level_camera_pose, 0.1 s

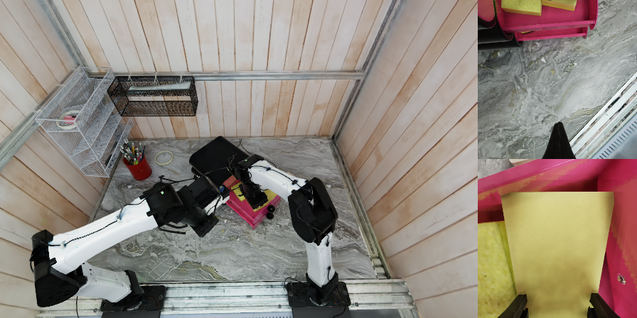R 57 792 440, 16 98 8, 50 -1 -87, 56. L -101 672 301, 26 93 24, 68 0 -73, 0. Camera 880, -1 77 64, 100 1 0
R514698360516598508550499413056 L475668325526593524568500427000

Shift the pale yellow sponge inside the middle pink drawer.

R514697360515599508550500413052
